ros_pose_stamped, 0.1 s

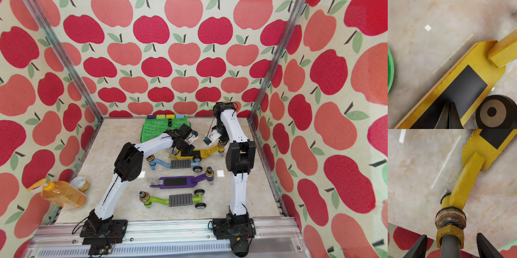R 407 -274 146, -1 -12 -99, 84 54 -7, 57. L 403 -101 33, 16 -45 -88, -67 -71 24, 0. Camera -142 -90 879, 66 -3 -75, -2 -100 2
right_pose: {position: {x: 0.4073, y: -0.2740, z: 0.1463}, orientation: {x: 0.475, y: 0.878, z: -0.054, w: 0.025}}
right_gripper: {position: 0.0569}
left_pose: {position: {x: 0.4028, y: -0.1009, z: 0.0328}, orientation: {x: 0.910, y: -0.334, z: 0.158, w: 0.187}}
left_gripper: {position: 0.0000}

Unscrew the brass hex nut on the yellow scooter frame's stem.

right_pose: {position: {x: 0.4051, y: -0.2739, z: 0.1481}, orientation: {x: 0.571, y: 0.819, z: -0.051, w: 0.028}}
right_gripper: {position: 0.0583}
left_pose: {position: {x: 0.3927, y: -0.0878, z: 0.0080}, orientation: {x: 0.922, y: -0.330, z: 0.122, w: 0.164}}
